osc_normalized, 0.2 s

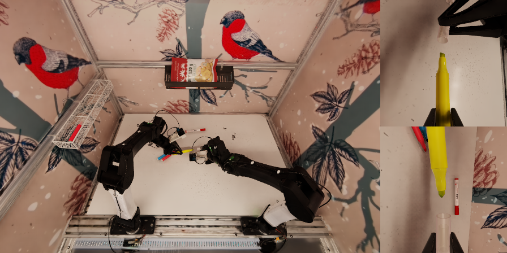R 342 -27 144, 68 42 -61, 64 7 76, 15. L 324 96 145, -11 -74 -66, -90 -22 38, 14. Camera -100 46 874, 64 0 -77, 0 -100 1

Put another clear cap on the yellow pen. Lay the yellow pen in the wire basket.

[-0.010, 0.008, 0.002, 0.000, 0.000, 0.000, 1.00, -0.012, -0.007, -0.002, 0.000, 0.000, 0.000, 1.00]
